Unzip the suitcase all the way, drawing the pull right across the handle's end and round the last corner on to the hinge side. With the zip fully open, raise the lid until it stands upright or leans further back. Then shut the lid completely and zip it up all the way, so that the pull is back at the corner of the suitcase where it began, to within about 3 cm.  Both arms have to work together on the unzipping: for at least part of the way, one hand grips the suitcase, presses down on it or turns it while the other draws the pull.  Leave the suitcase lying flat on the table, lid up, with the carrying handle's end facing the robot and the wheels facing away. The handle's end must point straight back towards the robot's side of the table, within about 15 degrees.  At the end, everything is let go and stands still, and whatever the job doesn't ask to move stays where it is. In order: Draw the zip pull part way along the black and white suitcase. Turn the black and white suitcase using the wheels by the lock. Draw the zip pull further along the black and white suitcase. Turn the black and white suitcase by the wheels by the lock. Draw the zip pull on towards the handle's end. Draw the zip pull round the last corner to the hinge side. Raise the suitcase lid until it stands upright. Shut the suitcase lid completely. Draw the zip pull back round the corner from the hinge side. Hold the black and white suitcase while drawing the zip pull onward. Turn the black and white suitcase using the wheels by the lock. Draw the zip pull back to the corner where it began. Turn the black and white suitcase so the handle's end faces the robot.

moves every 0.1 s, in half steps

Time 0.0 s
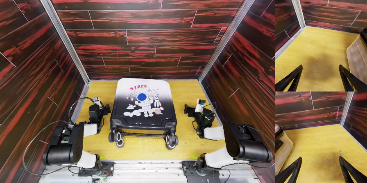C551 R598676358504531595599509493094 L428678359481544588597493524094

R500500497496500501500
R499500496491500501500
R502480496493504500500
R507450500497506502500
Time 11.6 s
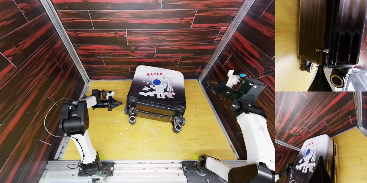C551 R598612359474530592578562502000 L468670357594528518527404508000

L497494500499500491500
L497496500500500493500
hold
hold
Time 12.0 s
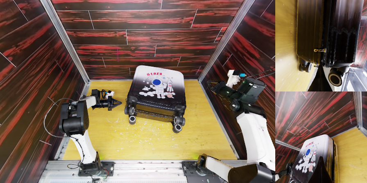C551 R598612359474530592578562502000 L467668357595524519524403507000

L502504499
L500506500
L500506500
L500506500
L500506500
L507504502
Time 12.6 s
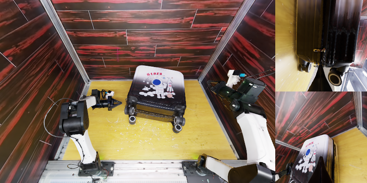C551 R598612359474530592578562502000 L467668357595524519523403507000

L515504504499502498500
L531504502500504497500
L546500501502506496500
L556502496502508496500
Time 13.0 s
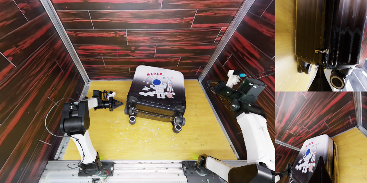C551 R598612359474530592578562502000 L470670357596523518522403508000

L558494498502508496500
L543486501506506498500
L531482505506504498500
L519478506507500500500
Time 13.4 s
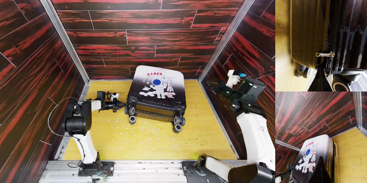C551 R598612359474530592578562502000 L476672356597522515520403510000

L516478505510500500500
L517478503511498502500
L517476503511496502500
L516476498511494502500
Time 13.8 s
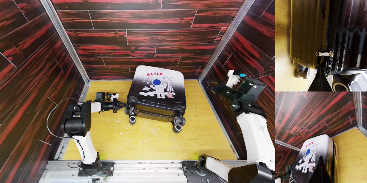C551 R598612359474530592578562502000 L476672355596521517520402510000

L516476498510492500500
L516478495510490500500
L516478498510488500500
L516478495510486500500
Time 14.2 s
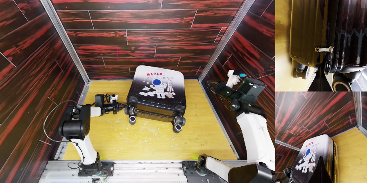C551 R598612359474530592578562502000 L476672353595520523518402510000

L516478495510484500500
L516478495510482500500
L516476495509482499500
L516476495510478497500
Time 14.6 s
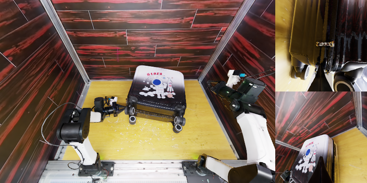C551 R598612359474530592578562502000 L477672350593520531517402511000

L516474495510474497500
L515474497513470498500
L512470499513464498500
L507470502515456497500
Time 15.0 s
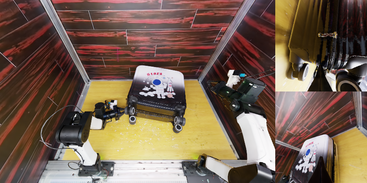C551 R598612359474530592578562502000 L479673345589519542515402514000

L505470504514452495500
L503468508514450495500
L500466510514450495500
L499464513515450497500
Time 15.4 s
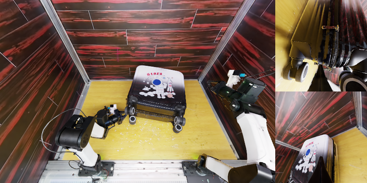C551 R598612359474530592578562502000 L481674341579520558512402517000

L498464514515450497500
L499464516515452497500
L496466515514452495500
L496466515515454494500
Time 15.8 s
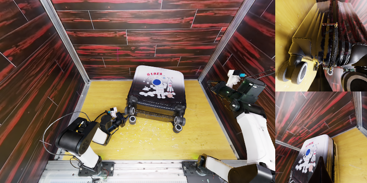C551 R598612359474530592578562502000 L484674339568521570511402518000

L496466515515454494500
L496464515512454493500
L495466516512454493500
L496466515512454493500
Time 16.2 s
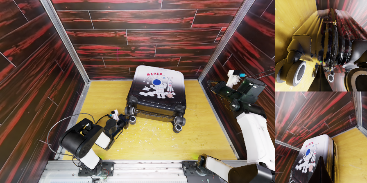C551 R598612359474530592578562502000 L487674338557520579510402518000

L496468515512456493500
L505468514512458493500
L512470513511458492500
L527472513511460492500
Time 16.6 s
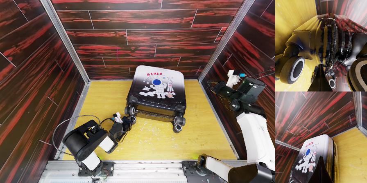C551 R598612359474530592578562502000 L491674336547520586509402518000

L536470516511462492500
L545470514511462492500
L554472513511464492500
L564472510510466490500
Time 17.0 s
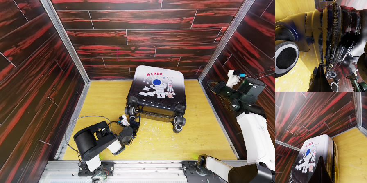C551 R598612359474530592578562502000 L502674333540519590510402516000

L570474508510468490500
L574474506510470490500
L575474505509472489500
L577474503507474490500
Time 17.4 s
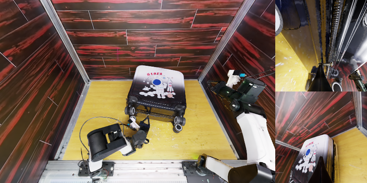C551 R598612359474530592578562502000 L515674331535517592509402515000

L580476501507476490500
L582476500507480490500
L583478501507480490500
L581480503506482491500
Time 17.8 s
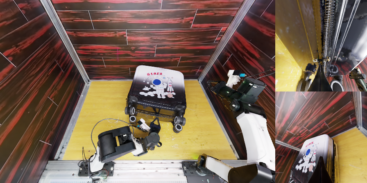C551 R598612359474530592578562502000 L531672329532513594506401512000

L575494495502482496500
L566506489500484500500
L559508492500484500500
L538506494500486500500
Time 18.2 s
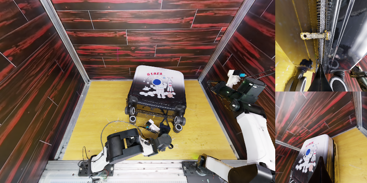C551 R598612359474530592578562502000 L546670328531511595503401511000

L525504497502486499500
L501500492500486497500
L491496487501486494500
L475504469501486502500
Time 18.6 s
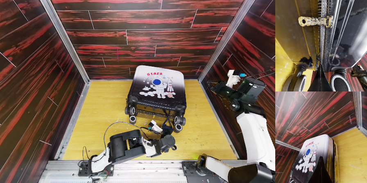C551 R598612359474530592578562502000 L548671327530511595503401511000

L465508456503488510500
L475512439505494541514
L492504431508500566507
L516490434510508582518
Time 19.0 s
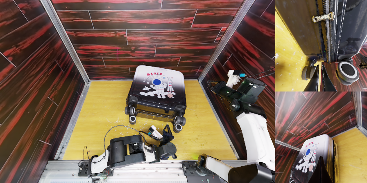C551 R598612359474530592578562502000 L548676317531517594525404509010

L525486440510512592511
L530484453511514593537
L528484460512516595529
L519478469514516597540
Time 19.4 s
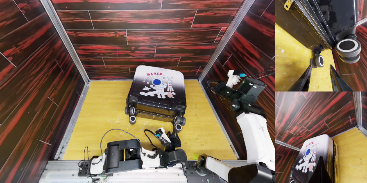C551 R598612359474530592578562502000 L555676309532528591564423501053

L514468475516514597533
L507448482521510596532
L503432488525508596516
L497424490530504592507
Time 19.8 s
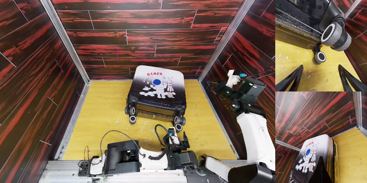C551 R598612359474530592578562502000 L560671306527535590590457489090

L491422494533500590500
L486432495532498578500
L488446497530496568500
L487470499524494550500
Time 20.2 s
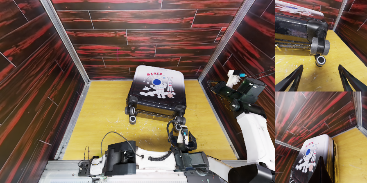C551 R598612359474530592578562502000 L562661304521534592598487483091

L492482499519492533500
L490486500515492521500
L491484501515492511500
L491482501516492508500
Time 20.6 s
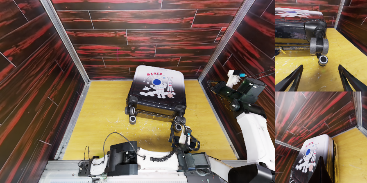C551 R598612359474530592578562502000 L562661304518535592598497482091

L493482500515492504500
L493482500515492504500
L493482500514492502500
L494482502514492502500
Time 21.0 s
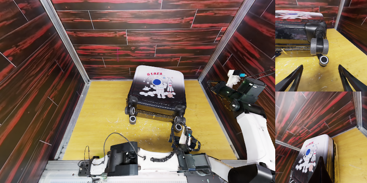C551 R598612359474530592578562502000 L562660304517532593598499483091

L494486502511494502500
L495488504507494500500
L497492502
L498496501
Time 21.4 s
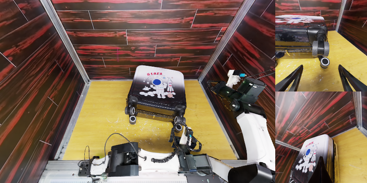C551 R598612359474530592578562502000 L561659304514529595599501485091

hold
hold
hold
hold
